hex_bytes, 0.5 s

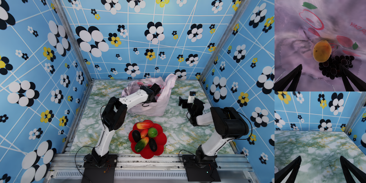R 390 726 558, 2 24 97, 100 -2 -2, 92. L 61 739 527, -6 90 44, 96 -7 28, 91. Camera 842, 0 76 65, 100 0 0

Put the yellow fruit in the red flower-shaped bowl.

8008008008008008000007D38018458367FA7C0000
